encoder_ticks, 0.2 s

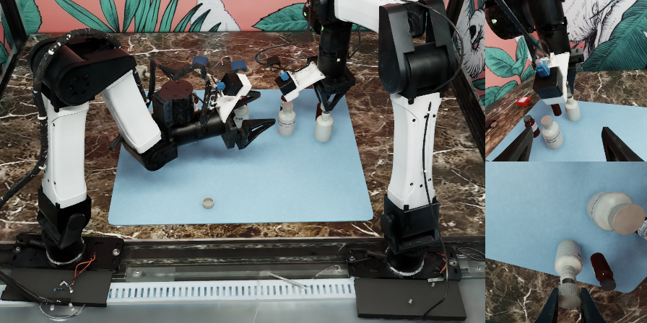R joints 19 109 90 -72 1 -91, 335 -182 103, -2 -1 -100, 94 35 -2, 22. L joints -45 104 27 76 18 12, 261 -43 143, 43 -90 -3, -89 -42 -19, 69. Camera -576 -33 862, 69 2 -72, 3 -100 0
2267,3287,3072,1234,2059,1017,22,1538,3230,2355,2908,2250,2187,69

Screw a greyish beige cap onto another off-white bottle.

2266,3287,3065,1243,2058,1018,0,1538,3230,2353,2906,2251,2185,70
